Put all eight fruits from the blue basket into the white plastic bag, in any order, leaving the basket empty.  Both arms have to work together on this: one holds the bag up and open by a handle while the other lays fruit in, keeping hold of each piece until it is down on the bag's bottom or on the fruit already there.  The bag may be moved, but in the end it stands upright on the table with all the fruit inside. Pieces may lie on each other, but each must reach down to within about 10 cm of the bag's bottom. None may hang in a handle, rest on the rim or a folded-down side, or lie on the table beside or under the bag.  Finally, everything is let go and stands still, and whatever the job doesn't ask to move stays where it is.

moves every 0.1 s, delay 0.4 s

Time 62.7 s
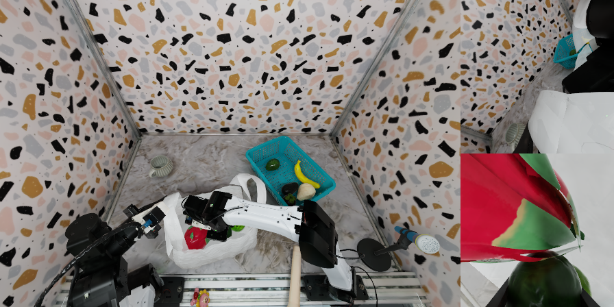C550 R496684312502599516518484597056 L460624315553517583562558447007

R500507497501504500490
R500506497
R501508497
R502508496500502499490
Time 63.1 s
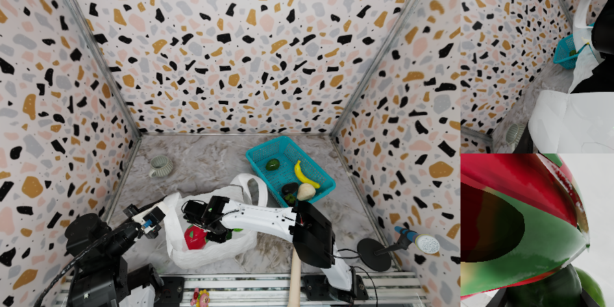C550 R497689312505598518526482595056 L460624315554517583562558447007

R501508496
R502507496
R502505496
R503504496
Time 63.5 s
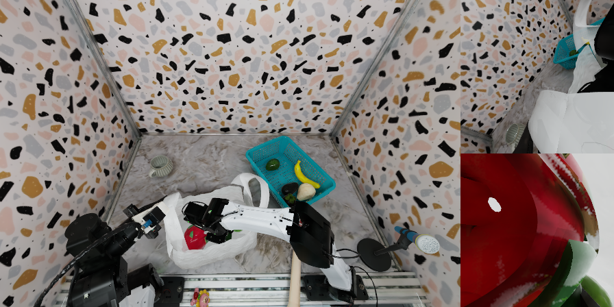C550 R497691313505598518528481594056 L460624314554517583562558447007

R503503495
R503502495
R504502495
R504502495
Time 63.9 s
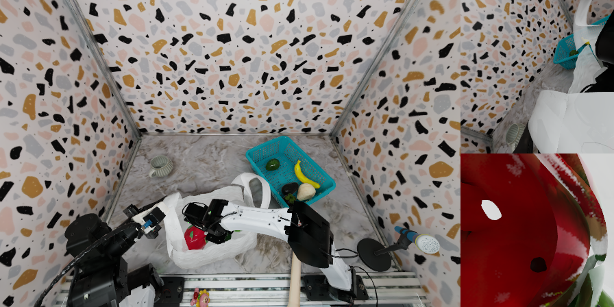C550 R497692313504598519529481594056 L460624314554517583562558448007

R504502495
R503501496
R503501496
R502501497
R501501497
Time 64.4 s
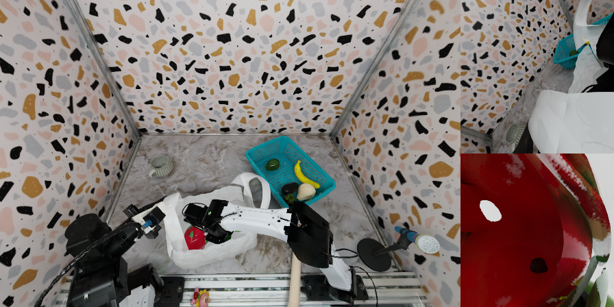C550 R497693313505598519530480593056 L460624314554517583562558448007

R501501498
R501501498
R501501498
R501500498
R501501498
R501501498
R501501499
R501501499
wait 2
R501500500500500500520
R500500500500500500520
R498488500499498501514
R496475499498495503500
